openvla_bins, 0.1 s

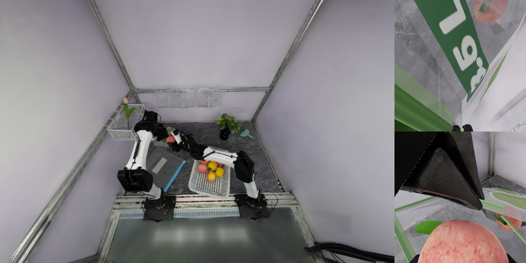R -176 66 773, -81 -24 53, 57 -52 63, 65. L -218 18 785, 24 16 96, -36 -90 24, 1. Camera 884, 0 -64 -77

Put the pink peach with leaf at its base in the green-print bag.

126 129 131 125 131 131 146 128 128 128 128 128 128 0
